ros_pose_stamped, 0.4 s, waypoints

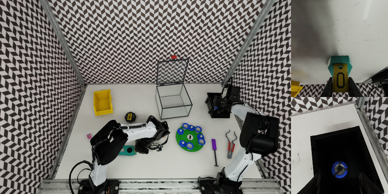R 476 -420 109, 68 -16 -72, -23 -97 0, 59. L 189 118 57, 1 44 -90, -100 6 2, 25. Camera -117 62 886, 63 1 -77, 0 -100 -1
right_pose: {position: {x: 0.4763, y: -0.4196, z: 0.1095}, orientation: {x: 0.921, y: -0.108, z: 0.372, w: 0.043}}
right_gripper: {position: 0.0594}
left_pose: {position: {x: 0.1888, y: 0.1184, z: 0.0568}, orientation: {x: -0.666, y: 0.711, z: 0.162, w: 0.160}}
left_gripper: {position: 0.0254}

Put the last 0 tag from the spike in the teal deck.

right_pose: {position: {x: 0.4768, y: -0.4201, z: 0.1097}, orientation: {x: 0.922, y: -0.108, z: 0.370, w: 0.043}}
right_gripper: {position: 0.0596}
left_pose: {position: {x: 0.1888, y: 0.1184, z: 0.0528}, orientation: {x: -0.671, y: 0.705, z: 0.164, w: 0.161}}
left_gripper: {position: 0.0219}
